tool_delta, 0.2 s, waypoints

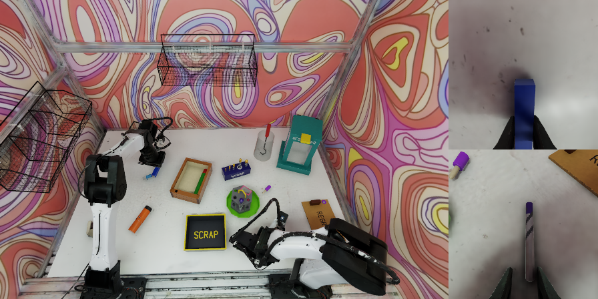R 190 856 297, 37 71 60, 84 1 -54, 27. L -307 854 615, 4 98 18, 98 0 -21, 16. Camera 874, 0 77 64, 100 0 0

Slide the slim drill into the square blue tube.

R497506505498500500501 L498500504500499500484
